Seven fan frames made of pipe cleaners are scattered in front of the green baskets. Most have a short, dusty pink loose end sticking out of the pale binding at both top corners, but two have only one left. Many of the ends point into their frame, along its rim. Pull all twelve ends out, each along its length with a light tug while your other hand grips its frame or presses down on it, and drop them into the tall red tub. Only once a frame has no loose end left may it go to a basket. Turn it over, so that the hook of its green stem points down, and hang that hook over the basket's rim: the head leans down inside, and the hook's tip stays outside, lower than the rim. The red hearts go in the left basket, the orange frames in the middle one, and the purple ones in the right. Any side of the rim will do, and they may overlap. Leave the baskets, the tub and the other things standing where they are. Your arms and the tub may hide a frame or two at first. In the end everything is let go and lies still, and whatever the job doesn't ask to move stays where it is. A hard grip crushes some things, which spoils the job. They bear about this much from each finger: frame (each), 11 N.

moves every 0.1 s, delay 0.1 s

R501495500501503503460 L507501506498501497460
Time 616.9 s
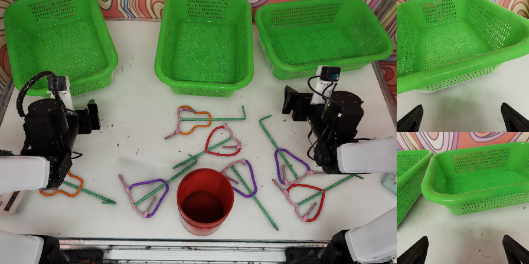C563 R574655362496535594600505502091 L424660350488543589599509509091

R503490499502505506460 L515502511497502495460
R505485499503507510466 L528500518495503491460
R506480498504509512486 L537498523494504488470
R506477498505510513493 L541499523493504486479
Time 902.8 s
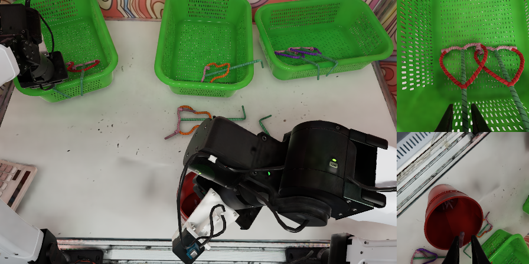C563 R506622280464592513428463559022 L411653364483586548595502531028

R500499501
hold
hold
hold
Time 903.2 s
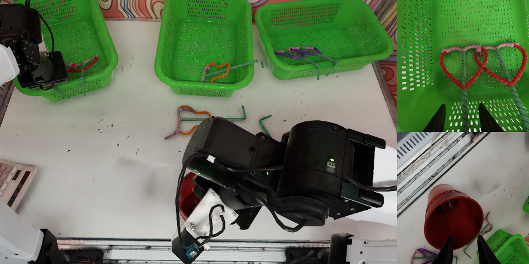C563 R505622280464592513428464559030 L411653364483586548595502531037

hold
L501496500
L501491500
L501481497
L502471496
R500498500500501501500 L504464497
R500496501 L504460498503500501500
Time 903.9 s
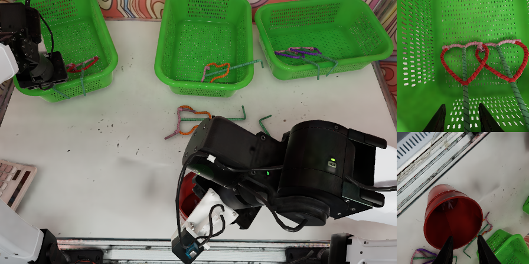C563 R505622280464592513428463559030 L411652363483587545595503531037

R498496509498507504500 L512457499505500502500
R497495516497514507500 L520455501507501504500
R496498523495519510500 L529462507509502505500
R494499525494522513500 L530469510511502506500
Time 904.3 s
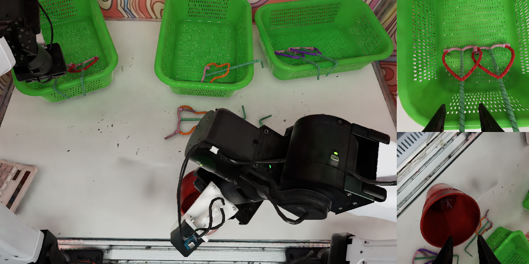C563 R505621283463592515433463564030 L414644363481586547595504531037

R495502526494523514500 L528479512512501506500
R495503527494524515500 L526484514513500507500
R495504529494524516500 L525487513514499506500
R495505531494525517500 L525485514516498505500
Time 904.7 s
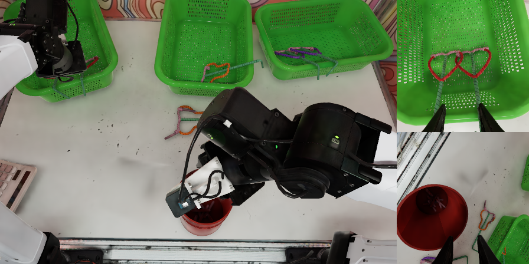C563 R506623292458588520454460579030 L425643366478581554596508528037

R496506533495525517500 L522481515518497504500
R496507534496524517500 L520477515519497503500
R498508536496524518500 L516472515520496502500
R500509538497525518500 L514468515521496501500
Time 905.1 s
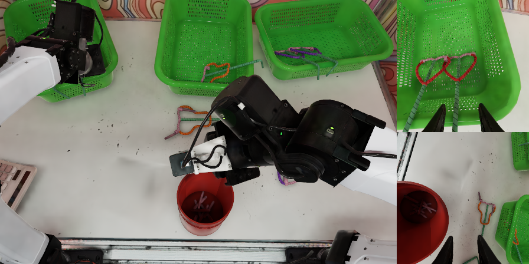C563 R507627302453584526480461590030 L433644369475574562595509529037

R503510539498525518500 L512463514522495500500
R504511540499525518500 L510460513523494498500
R507512541500525517500 L507457512523494497500
R509512541500525517500 L505456511523494497500
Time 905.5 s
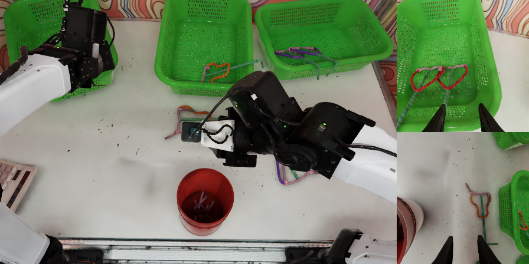C563 R511633313452580536508464593030 L437640372472564572594504533037

R505505530501518514500 L502462508519495497500
R508507529502518514500 L501463507518495497500
R511510531502520514500 L499462506518495496500
R510510524502516511500 L500467504515496497500
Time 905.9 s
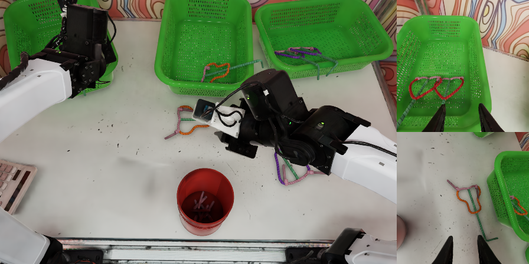C563 R515638322452576544530467589030 L437633375470553579593497538037

R514510526502518512500 L497466504516496496500
R517510529502521513500 L495466504516495495500
R524517530501525513500 L489467504516495495500
R528518531501527513500 L485468505516494494500
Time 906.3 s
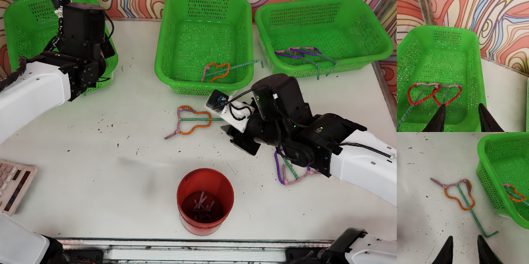C563 R520643328454572551548472583030 L437629377468546583591490541037

R528518528502527514500 L477472505514494494500
R529518526502527514500 L469475505512493494500
R528519524502526513500 L468477504511494494500
R523517523503524512500 L473478503511496494500
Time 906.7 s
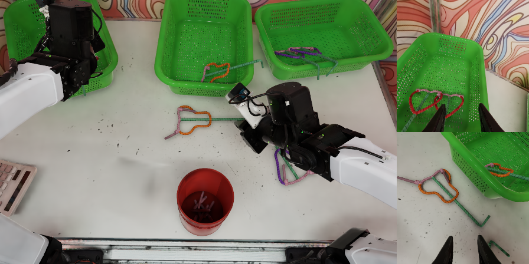C563 R530651334462570560570479569030 L429626379463540584587482547037

R519515521504521510500 L481480503510498494500
R513509516504515508500 L490480502509500495500
R509507515505511507500 L496477502510501496500
R506506513505509505500 L500477501510501496500
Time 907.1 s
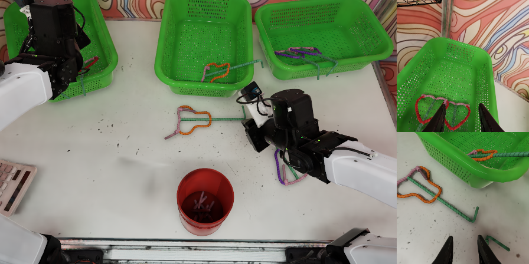C563 R535657339467568566582485556030 L422625380460538583583477550037

R505510511504507504500 L500477501511501497500
R505510509503506503500 L499476501510500497500
R506508509503506503500 L499476501510500497500
R505507508504506503500 L498476501509500497500
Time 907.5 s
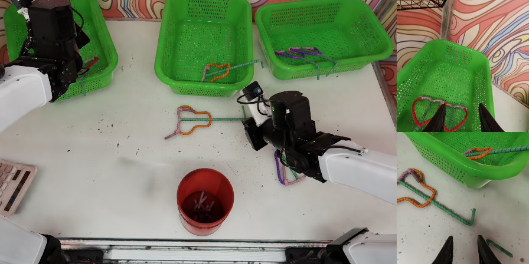C563 R536660341469567568584487552030 L422624380460535585582473550037

R505508507503506503500 L498476500509500498500
R505508507503505502500 L497477499509500498500
R505506506503505502500 L498478499508500498500
R506503505503504502500 L498479499507500499500
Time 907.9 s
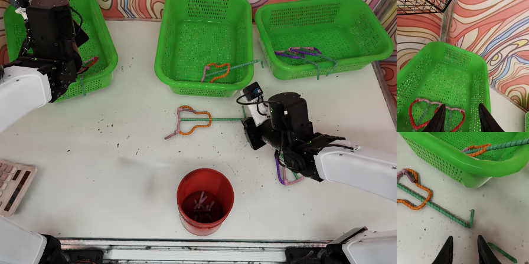C563 R536662342469566568585488551030 L422622380460533586581470550037

R505501503503504501500 L498480499507500499500
R505501502503504501500 L498481499506500499500
R504502502502503501500 L499481499506500499500
R505502502502503501500 L499481499505501500500
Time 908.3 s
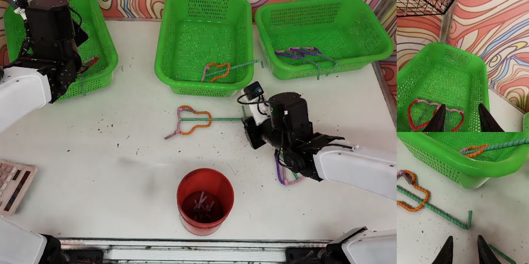C563 R536662343469565569586488549030 L422622380460532586581468549037

R504501501502503501500 L499483499505501500500
R503500501 L499488500503501500500
R501499501 L500496501
R500499502 L502501501
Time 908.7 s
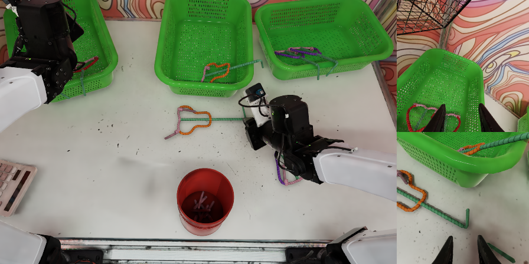C563 R537663343471564571587488547030 L421617380460528587580465548037

L502502501
L502503501
L501502501
L501502500
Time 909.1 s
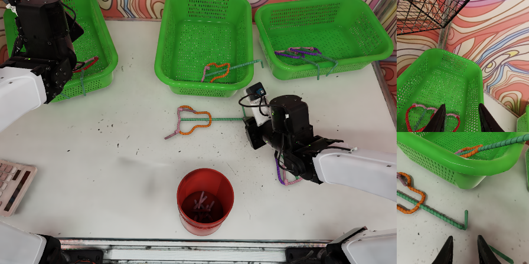C563 R537663344471563572588488546030 L421617380461528588581465547037

L500502500
L500502500
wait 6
R498503505
R496506511500501500500
R494507515
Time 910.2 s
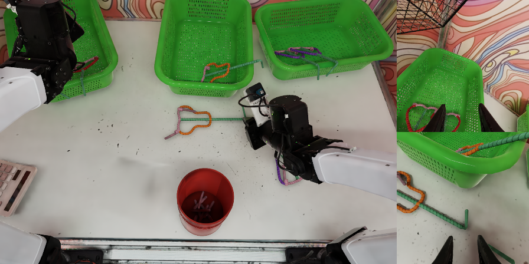C563 R537664343471565571588488547030 L421617380461528588581466547037

R493501520502502501500
R494493518504502502500
R495492517504502502500
R495494514504501502500
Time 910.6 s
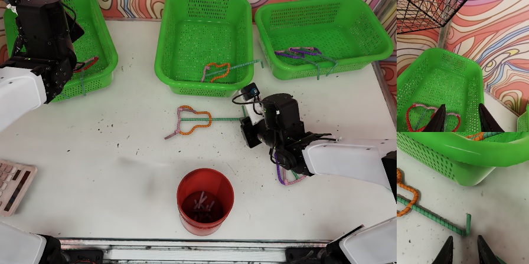C563 R536668346473567569588488546030 L421617380461528588581466547037

R496496513503501502500
R496497513503501501500
R496496514503501502500
R496494513504501502500
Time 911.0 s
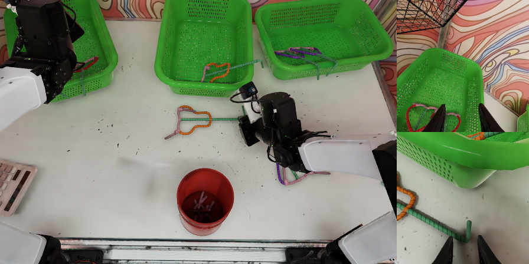C563 R535670348473567570588488546030 L421617380461528588581466547037

R497494512504501502500
R497494512503501502500
R497494511503501501500
R497493509503501501500
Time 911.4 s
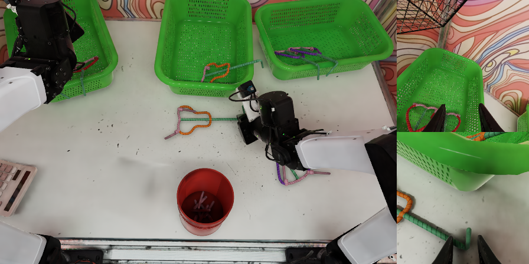C563 R535671350473566570588487546030 L421617380461528588581466547037

R498492507503501501500
R498493507503501501500
R498493507503501502500
R498493507503501502500
R498494506
